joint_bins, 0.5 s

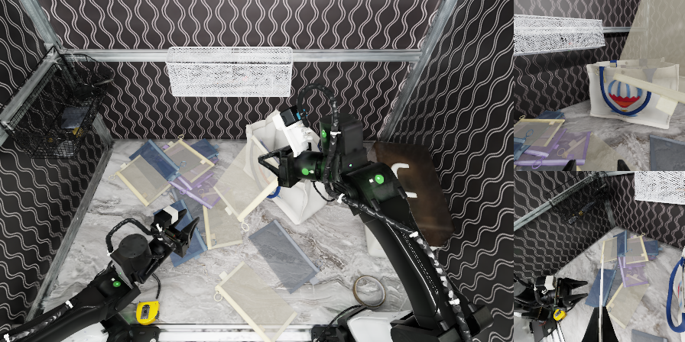R joints 25 75 94 -45 -32 7, 286 -73 412, 46 81 -37, 74 -58 -34, 2. L joints -38 47 14 25 -7 4, 264 125 199, 85 -50 -13, -52 -85 -9, 40. Camera -129 -55 885, 63 0 -78, 0 -100 0

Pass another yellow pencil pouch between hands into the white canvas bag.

112 166 202 98 148 95 0 162 180 167 98 122 88 108
